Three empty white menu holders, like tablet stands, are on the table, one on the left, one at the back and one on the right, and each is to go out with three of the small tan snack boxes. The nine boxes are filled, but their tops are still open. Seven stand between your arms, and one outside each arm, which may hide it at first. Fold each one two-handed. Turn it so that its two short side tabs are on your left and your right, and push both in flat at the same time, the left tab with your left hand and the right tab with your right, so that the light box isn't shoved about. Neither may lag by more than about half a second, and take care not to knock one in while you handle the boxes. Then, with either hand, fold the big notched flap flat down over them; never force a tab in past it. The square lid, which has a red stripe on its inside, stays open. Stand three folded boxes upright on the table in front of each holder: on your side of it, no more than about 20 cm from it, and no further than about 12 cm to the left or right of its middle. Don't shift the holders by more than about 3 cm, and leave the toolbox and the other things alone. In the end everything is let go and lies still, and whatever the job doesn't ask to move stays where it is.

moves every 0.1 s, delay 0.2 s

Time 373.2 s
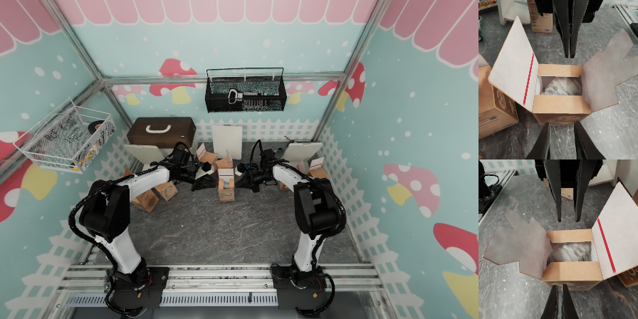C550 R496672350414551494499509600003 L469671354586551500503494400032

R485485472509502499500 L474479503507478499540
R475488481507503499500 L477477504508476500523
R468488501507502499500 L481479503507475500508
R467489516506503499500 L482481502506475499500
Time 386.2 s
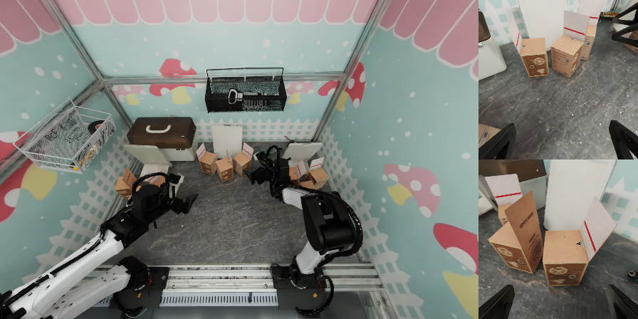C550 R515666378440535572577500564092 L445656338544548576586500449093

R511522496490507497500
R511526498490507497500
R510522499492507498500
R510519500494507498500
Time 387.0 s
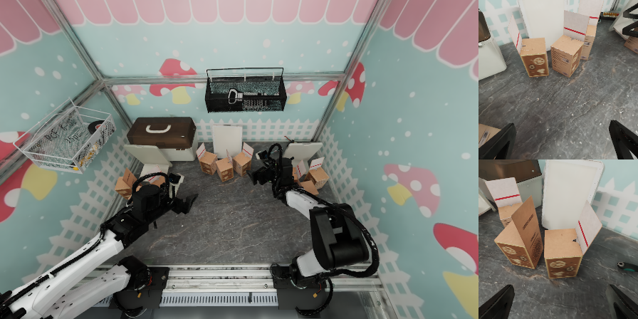C550 R518664375445539573580501560092 L445656338544548576586500449093

R500503500
hold
R500497501
R500497501
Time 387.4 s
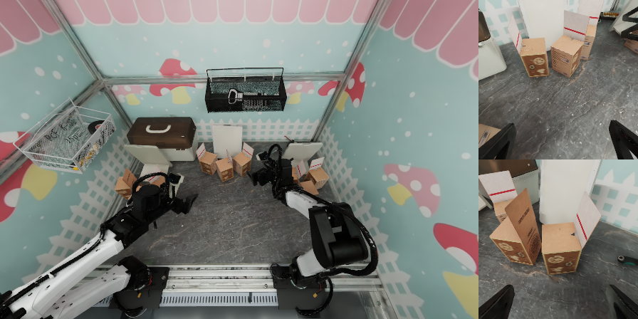C550 R519666374446541573581502559092 L445656338544548576586500449093

R499497501
R499497501
R499497501
R500498501
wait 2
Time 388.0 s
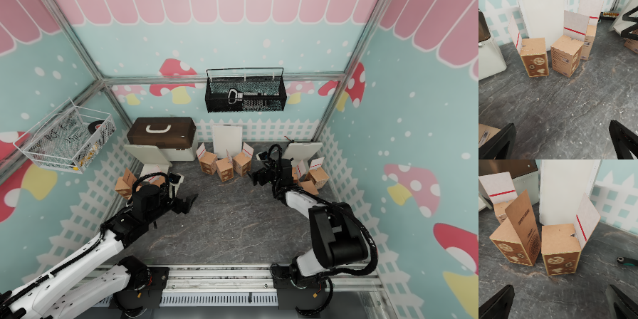C550 R519666375446541574581502559092 L445656338544548576586500449093

hold
hold
hold
hold
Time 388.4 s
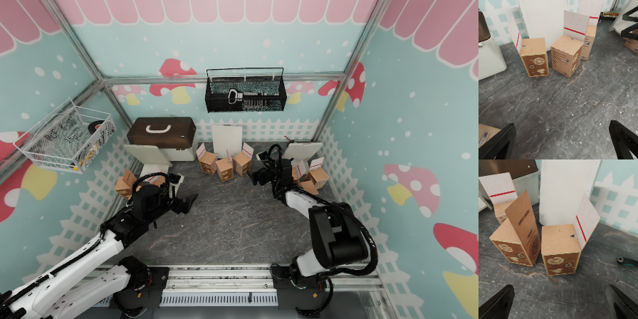C550 R519666375446540574581502559092 L445656338544548576586500449093

hold
hold
hold
hold
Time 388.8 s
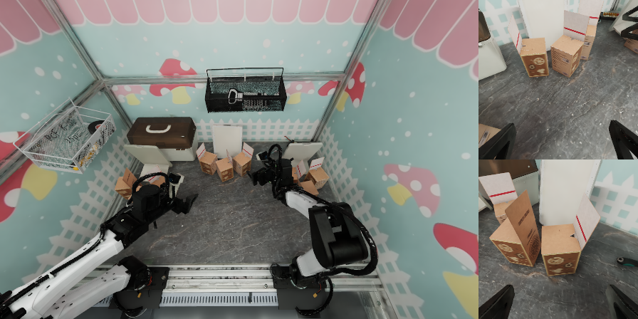C550 R519666375446540574581502559092 L445656338544548576586500449093

hold
hold
hold
hold
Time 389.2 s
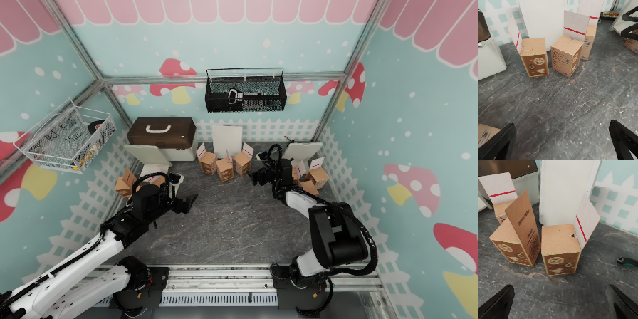C550 R519666375446540574581502559093 L445656338544548576586500449093

done
